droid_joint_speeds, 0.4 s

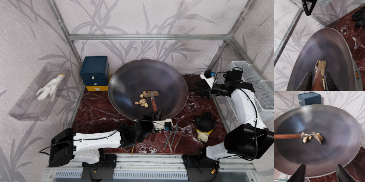R joints -17 86 83 -61 -61 -60, 351 -264 301, 48 76 -44, 84 -54 -1, 50. L joints -72 72 43 15 -32 48, 200 -45 254, 75 -63 -22, -50 -31 -81, 19. Camera -117 70 881, 60 1 -80, 1 -100 -1

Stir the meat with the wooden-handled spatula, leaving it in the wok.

[0.00, 0.00, 0.00, 0.00, 0.00, 0.00, 0.43, 0.00, -0.11, 0.27, -0.37, 0.01, -0.01, 1.00]
